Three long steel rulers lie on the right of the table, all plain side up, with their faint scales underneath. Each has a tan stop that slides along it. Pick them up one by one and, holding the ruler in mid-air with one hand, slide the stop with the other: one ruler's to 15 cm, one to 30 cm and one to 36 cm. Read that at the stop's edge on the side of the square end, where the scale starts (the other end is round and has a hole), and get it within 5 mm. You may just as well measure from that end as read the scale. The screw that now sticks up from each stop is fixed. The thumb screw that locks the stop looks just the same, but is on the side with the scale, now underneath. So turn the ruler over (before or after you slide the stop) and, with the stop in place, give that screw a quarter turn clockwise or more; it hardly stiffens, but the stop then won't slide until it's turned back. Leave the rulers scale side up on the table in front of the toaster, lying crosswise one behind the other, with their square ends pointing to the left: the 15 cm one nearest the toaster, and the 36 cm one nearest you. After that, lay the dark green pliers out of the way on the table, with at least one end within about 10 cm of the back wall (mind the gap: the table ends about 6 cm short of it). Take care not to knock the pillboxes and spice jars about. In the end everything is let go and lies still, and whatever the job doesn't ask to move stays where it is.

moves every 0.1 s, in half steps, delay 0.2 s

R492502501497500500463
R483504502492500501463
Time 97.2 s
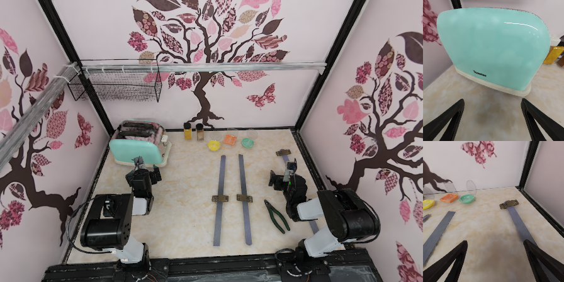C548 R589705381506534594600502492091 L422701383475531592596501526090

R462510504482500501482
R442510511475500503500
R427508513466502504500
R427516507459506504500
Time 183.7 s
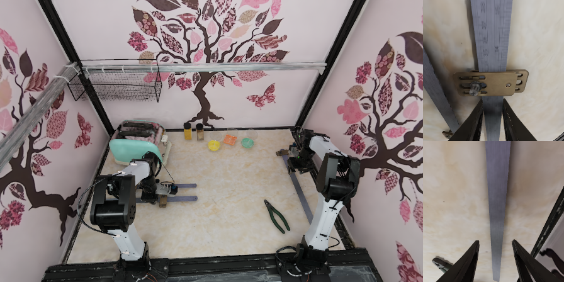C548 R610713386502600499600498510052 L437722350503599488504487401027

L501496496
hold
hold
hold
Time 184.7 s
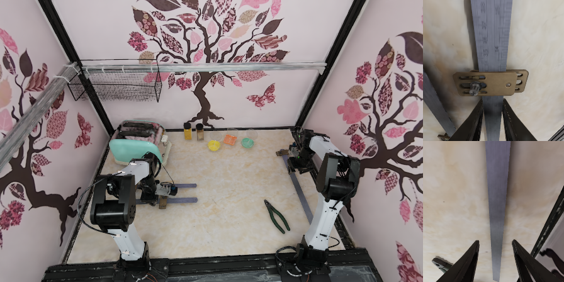C548 R610713386502600499600498510052 L437722348504599484502484401039

R500524490 L499490502
R500526490 L500484500
R500526490 L498480499
R502524491 L500480497
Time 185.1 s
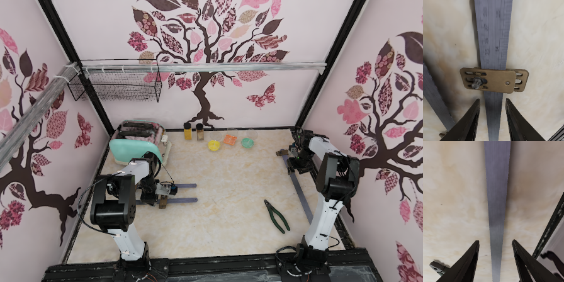C548 R610715386502600500600498510052 L437721349504599484502484401039

R502524491 L500478497
R502526491 L500476497
R502524491 L498474499
R502524491 L500472500
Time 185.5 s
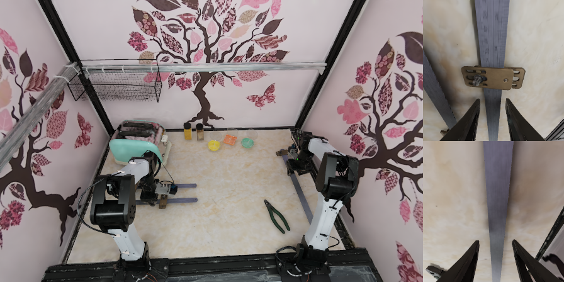C548 R610717386502600500600498510052 L437720349504599483502483401039

R502524491 L498472499
R502524491 L500474497
R502524491 L500474497
R502522491 L500474497
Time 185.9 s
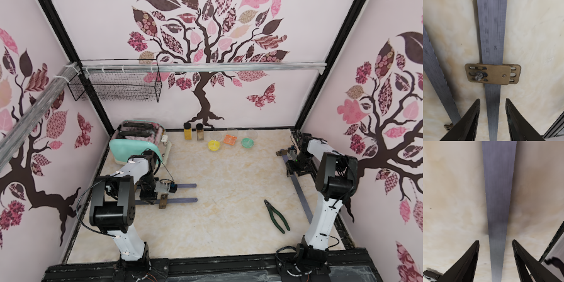C548 R610720386502600500600498510052 L437717349504599484502484401039

R500520490 L498476499
R500522490 L498476499
R500524490 L500478497
R501526488 L500482497
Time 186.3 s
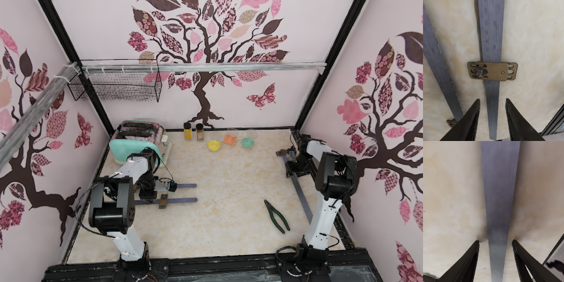C548 R610722386502600500600498510052 L437715349504599484502484401039

R501526488 L498484499
R500500500500500500500 L500500500500500500500
L500500500
R500498500
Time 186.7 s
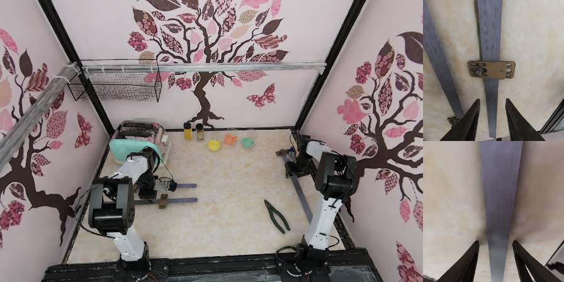C548 R610722386502600500600498510052 L437714349504598483502483401039

hold
R500502503500500500460
R500504503500500500460
R499504502500500500467
R500506500500500500474
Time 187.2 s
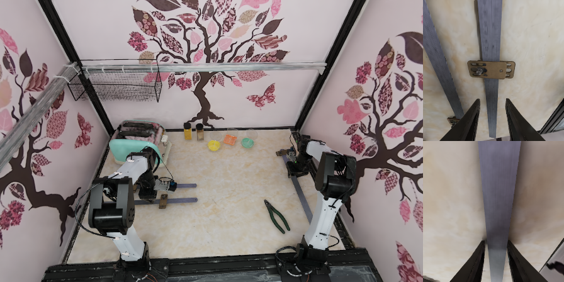C548 R610722386503600500600497510027 L437713349504598483502483401039

R500506500500500500474
R500506500502500501474
R500506500
R498506499
R498506499
R498506496
R498506499
R497506498
R497498498 L503494500501500498522
R500490497 L506490502502500497522
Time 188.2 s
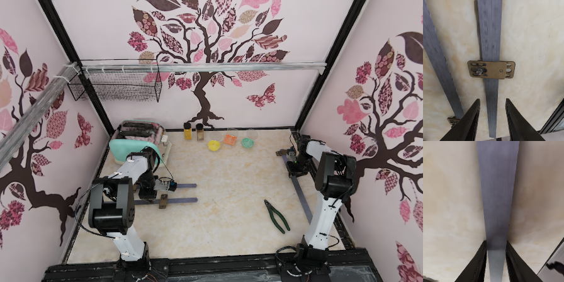C548 R610722386503600500600497510027 L437713349504598483502483401039

R496470499 L521484506503498490511
R493448500500502503490 L536476510506496482500
R484420508503504510490 L552474517509492474500
R473398515505508516490 L567474521511490469500
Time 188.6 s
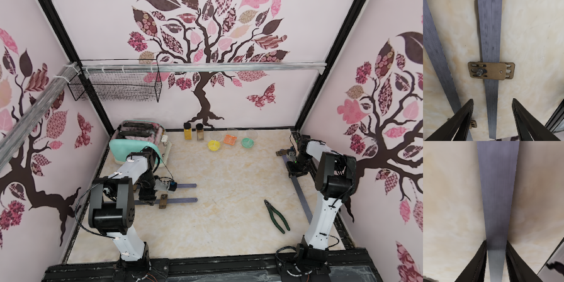C548 R610722386503600500600497510027 L438713349506598484502483401061

R472404514505508516490 L561480519509490472500
R456406509506512522490 L566484523510490470500
R445408503504514528490 L567484528514490468500
R441406505504514531490 L567484528516490469500
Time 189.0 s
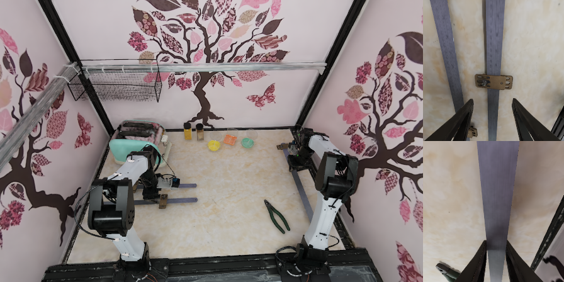C548 R608713390498600502600502507027 L445711350519597487504486401061

R430400509509516534490 L569484528516490467500
R418402508511516538490 L572486525514490465500
R420412502508514536490 L566488523513490467500
R413406499511512538490 L569486525513490467500
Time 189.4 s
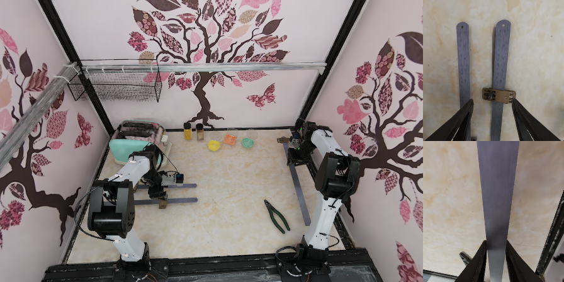C548 R603704393485599505599515500027 L453710354532594493507491401061

R407398500516514542490 L575482527514488463500
R415404496516512538490 L568482527513490467500
R409408488518510539490 L568478527514490465500
R402418483518510542490 L570476531514490463500
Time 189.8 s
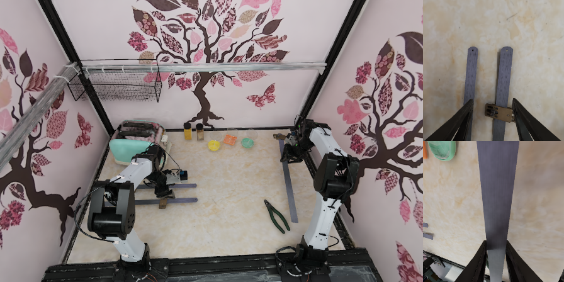C548 R591697393468594509594533493027 L463709357547588500511494401061

R409430484515508539490 L564476529514492465500
R404432484517508541490 L565472530514492465500
R403432486520508543490 L564468531514492463500
R405434483521506541490 L563468530514492465500
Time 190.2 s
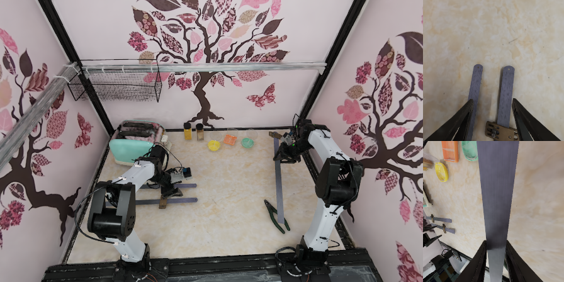C548 R580692390454588513588547489027 L471708359559581506514496401061

R403430482522504544490 L561464532514494463500
R402428483523504545490 L561460532514494463500
R407432484522502544490 L559460532514494463500
R405430480522500544490 L559456532515496461500
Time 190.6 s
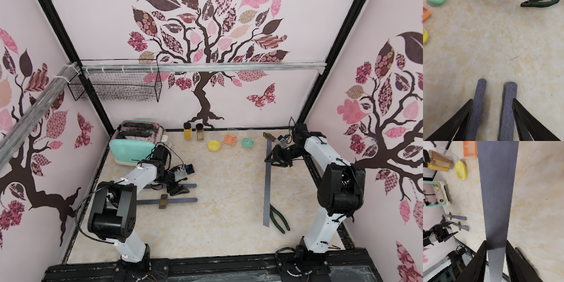C548 R569691385443580517580559488027 L477705362568573511518498402061

R402426480522500547490 L557452534513496460500
R409426481522498544490 L553452533514498463500
R410418479521496549490 L552448534515498461500
R409412481521496551490 L552446534513498460500
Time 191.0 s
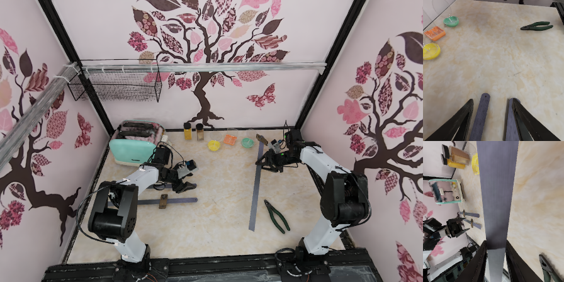C548 R556690380431569520568572487027 L484702366578561516521499402061

R419416481520494546490 L547452531511500463500
R417408477519492547490 L546446532512502461500
R417398477521490551490 L544446534512502459500
R428402475520490546490 L538456529508504463500
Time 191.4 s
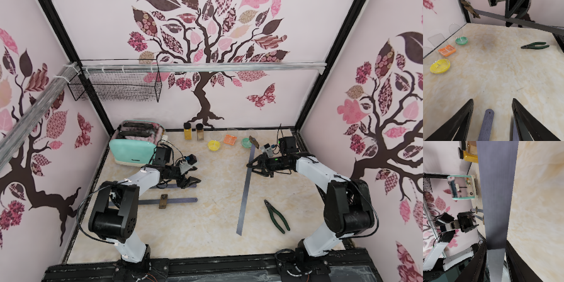C548 R545687375420556521554583488027 L489695371586547521524500403061

R423390469520484550490 L540444533508506460500
R418378465520482553490 L541430539511508456500
R415368453519478557490 L539414545514510453500
R415360443519474560490 L537400551518512451500
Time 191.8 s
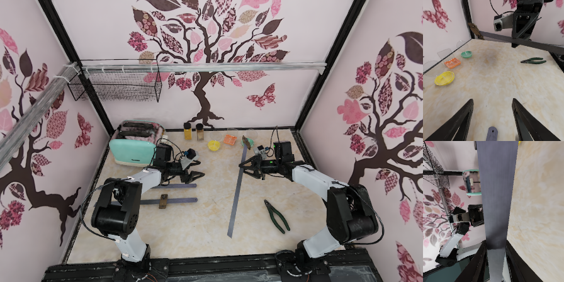C548 R533681371409538520536593490027 L494688376593529523525497403061

R421352439518472562490 L533384553519514449500
R447370454522478547490 L524400538519512462500
R449370448520476546490 L519394535521514463500
R454382448517476543490 L516396532518514466500
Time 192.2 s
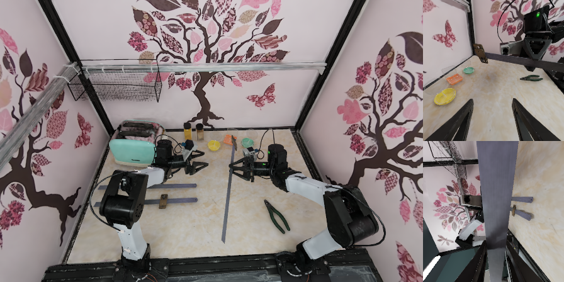C548 R522673364402518512517598490027 L498679383597510521522495402061

R449390438514474544490 L514396538518514463500
R461410445513478535490 L508416529515512471500
R474422458513484530490 L505434516513510477500
R491434473514492521490 L501452506511506486500
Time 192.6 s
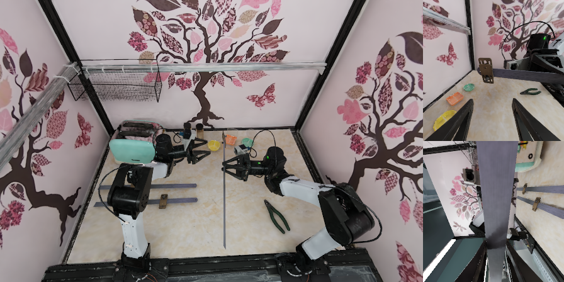C548 R513662358400500501500600492027 L500667389599493515515497401061

R497448480513496515490 L499468502510502490500
R499458484514498511490 L498482503508500493500
R500464487513498510490 L498488506506498495500
R500466487514498508490 L498492506505498496500
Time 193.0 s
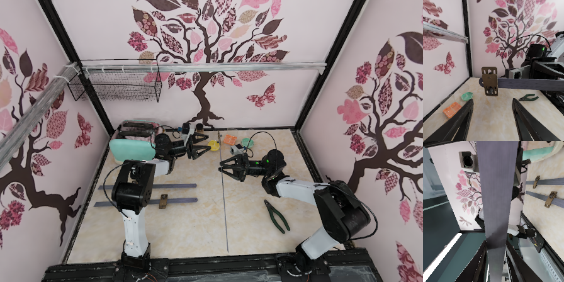C548 R511657355400493497493599492027 L501660390598486510510498401061

R500466487514498508490 L498494509505498496500
R500470487512498507490 L498496509505498496500
R500474490511500506490 L498498506
R500478493506500505490 L498498503
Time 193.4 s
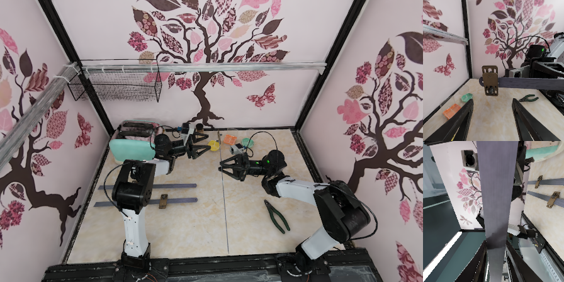C548 R511656355400492496492600494027 L501660390598485510510499401061

R502482497505500504490 L499496502
R501486498
R502492501
R502496501
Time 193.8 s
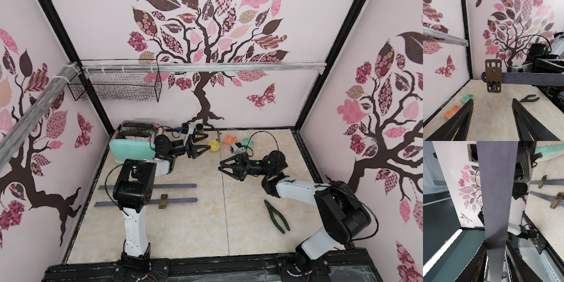C548 R511654354401490495490599497027 L500660390598484510510501401061

hold
hold
hold
hold
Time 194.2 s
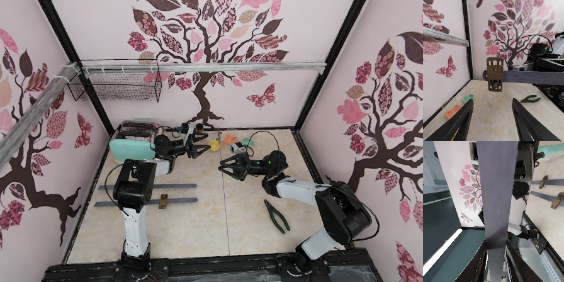C548 R511653353401490495490599498027 L500659391598484511511501401061

L509502502500504500500
L516504505500506500500
L531506509498514499500
L542512507498518499500
L542512502497518500500
L542510492497518500500
L537504488500514500500
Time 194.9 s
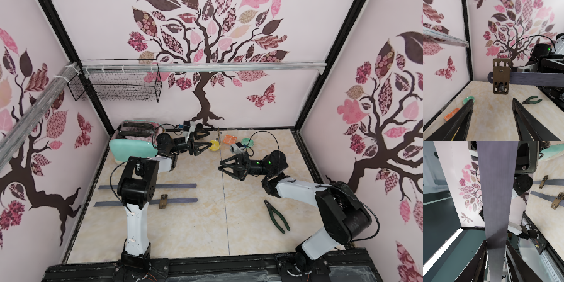C548 R511653353401490495490599498027 L503660394598482508508500400061

L533502490502512501500
L526506489499510502500
L523506490499508502500
L523508490499506502500
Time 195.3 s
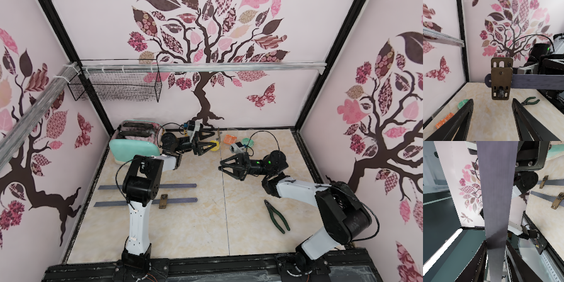C548 R511653353401490495490599498027 L507660394598482503503500400061

L527508488499506502500
L524508491499506502500
L522508491
L518508493
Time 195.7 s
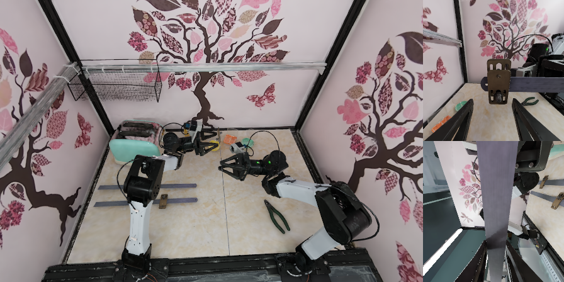C548 R511653353401489495490599498027 L510660393598482501501500400061

L515508497
L512508497
L511506496
L510506497
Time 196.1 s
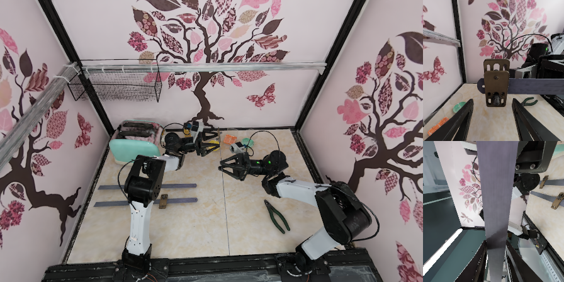C548 R511653353401489495490599498027 L511660392598482501501500400061

L510508497
L510506497
L507506498
L503504500
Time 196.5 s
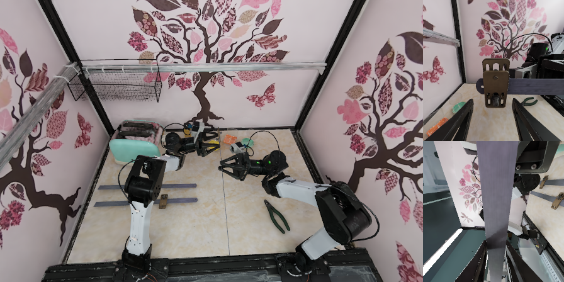C548 R511653353401489495490599498027 L512660392598482500500500400061

hold
hold
L499502502499500502461
L499502502499500502461
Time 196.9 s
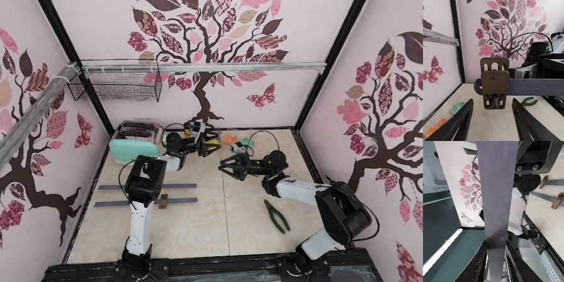C548 R511653353401490495490599498027 L512660392598482500500500400061

L499502502499500502480
L499500502500500500492
L500500500500500500492
L500500500500500500492
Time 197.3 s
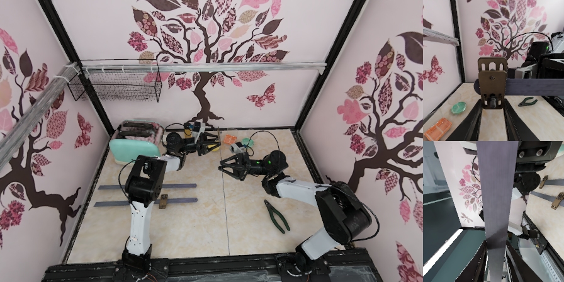C548 R511653353401490495490599497027 L512661392598483500500500400031

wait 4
L499500494
L499500492
L500500480
L500500467
L500496447
R500494500506502502490 L504486432
R499492504508504503490 L507482438507504500490
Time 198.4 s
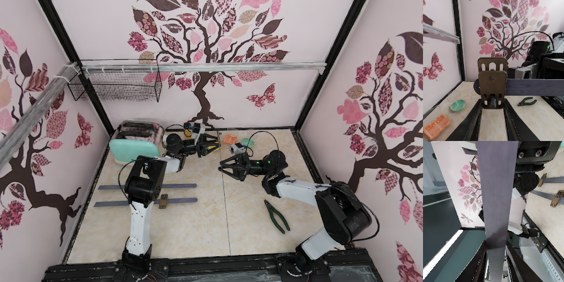C548 R511654353401491494491599494027 L512663391598483502501497400031

R500492507508506503490 L508482440507506500490
R501492508508506503490 L508484443507506500490
R500492507506506502490 L507486442506506499490
R500494507506506502490 L507486448506506499490
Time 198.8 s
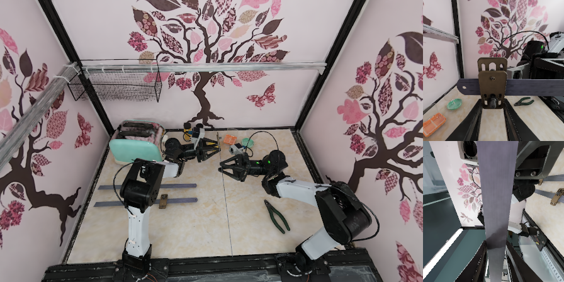C548 R511654353401491493491599495027 L512662385598483503503497400031

R501494506505506504490 L507488455506504499490
R501492506503504502490 L506488459504504501490
R501492506 L505488461
R500494503 L505490461
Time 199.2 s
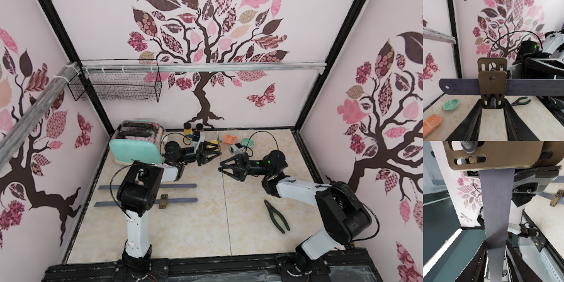C548 R511654353401491494491600496027 L513662379599483502502498400031

R500494503 L504492468
R500494503 L503492472
R500494503 L502492474
R502496501 L503494477
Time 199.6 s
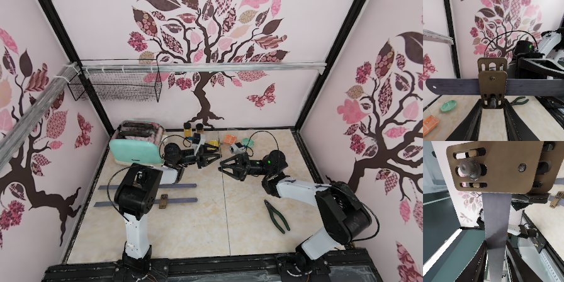C548 R511654353401491495491600497027 L513661376599483501501499400031

R500496500 L503494480
R500496500 L502494484
R500496500 L502494484
R500496500 L502494484
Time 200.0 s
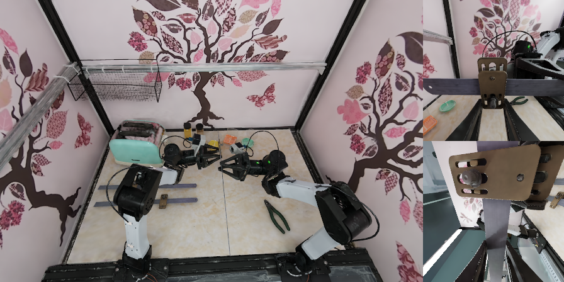C548 R511654353401491495491600497027 L513661375599483501501499400031

R500496500 L502494484
L503494487
L500496493
L501496496
hold
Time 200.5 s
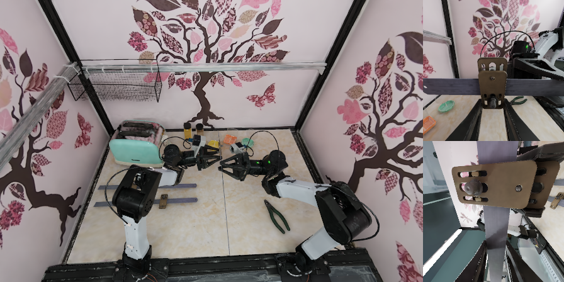C548 R511653354401490495490599497027 L513661373599483500500499400031

hold
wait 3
L500500500500500497520
L500500500500500497520
R500506497 L500500500501502498514
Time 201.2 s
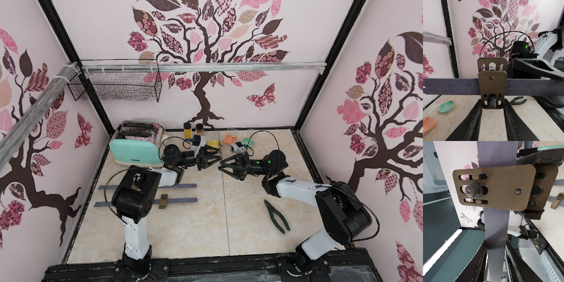C548 R511652354401489496489599498027 L513660373599483501501500400036

R499526492492494494490 L496498505
R497538490487492490490 L495500506
R496538492487492490490 L496502505
R498536493487492490490 L495502504494502501500
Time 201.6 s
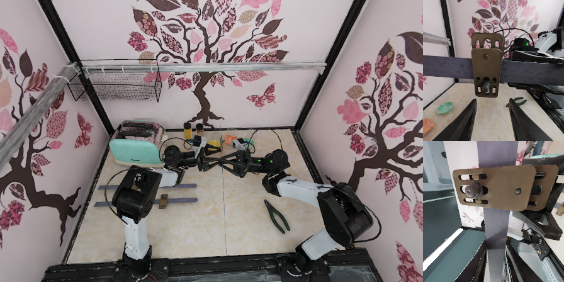C548 R511648355401486498486599504027 L514660372598482500500500400050

R498534493489494491490 L489504504487502500500
R498528496490496493490 L486500505474504501500
R498520499494498495490 L481496505463506499500
R499510502 L484492505456508499500
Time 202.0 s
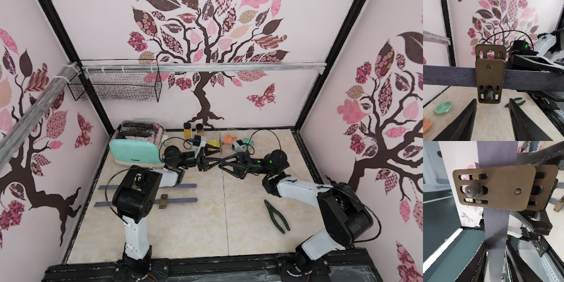C548 R511651354401489496489599500027 L514660372598482500499497400050

R499504502 L486486505450508500500
L490484503456508499500
L492480504463506499500
L493482502476504499500
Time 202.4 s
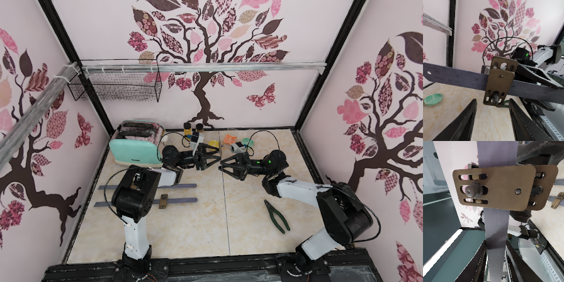C548 R511653353401490496490599497027 L512660373598481501496473404050

L493484502487502500500
L494484501
L494484501
L494482501
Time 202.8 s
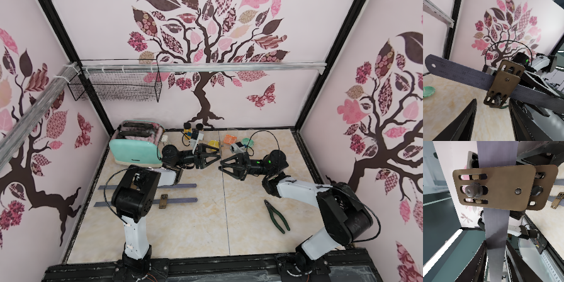C548 R511653353401490496490599497027 L512659373598481502495463407050

L494482501
L494482498
L495486496
L498490496
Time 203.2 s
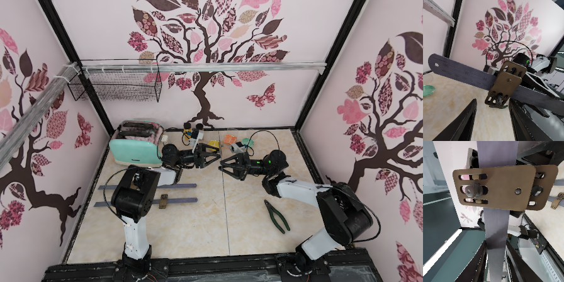C548 R511653353401490496490599498027 L511659374598481502495462408050

hold
hold
hold
L500498500500500500460
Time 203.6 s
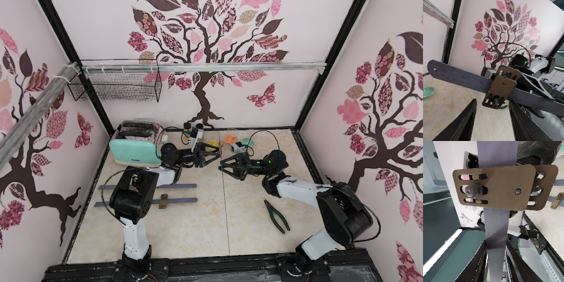C548 R511653353401490496490599498027 L511657373598481502495463407050

L500498497500500500460
L500498497500500500469
L500498500500500500489
L500500500498500499493
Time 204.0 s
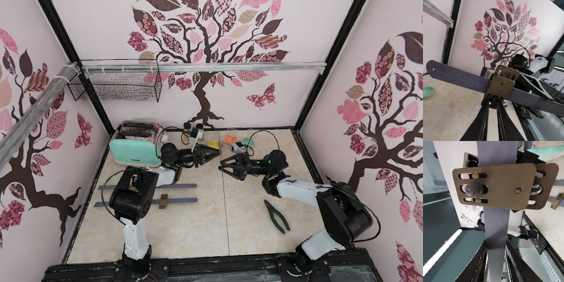C548 R511653354401490496490599498027 L511657373598481501494463407008

L500500500500500500493
L500500500501500498493
hold
L500500500528496499493
L500500500557492501493
L500500500598486504493
